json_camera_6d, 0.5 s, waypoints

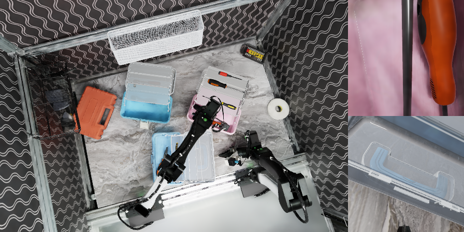R 251 206 1182, -88 19 44, -28 -95 -16, 0. L 198 -4 1212, 33 -10 94, -44 86 24, 6. Camera 1246, 0 -17 -98
{"right": {"position": [0.251, 0.206, 1.182], "rotation": [-0.384, 0.264, -0.885, -0.285, -0.945, -0.159], "gripper": 0.000}, "left": {"position": [0.198, -0.004, 1.212], "rotation": [0.834, 0.498, -0.239, -0.445, 0.862, 0.244], "gripper": 0.006}}

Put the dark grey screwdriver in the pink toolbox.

{"right": {"position": [0.251, 0.206, 1.182], "rotation": [-0.382, 0.264, -0.886, -0.284, -0.945, -0.159], "gripper": 0.000}, "left": {"position": [0.199, -0.005, 1.223], "rotation": [0.828, 0.509, -0.237, -0.456, 0.856, 0.245], "gripper": 0.000}}
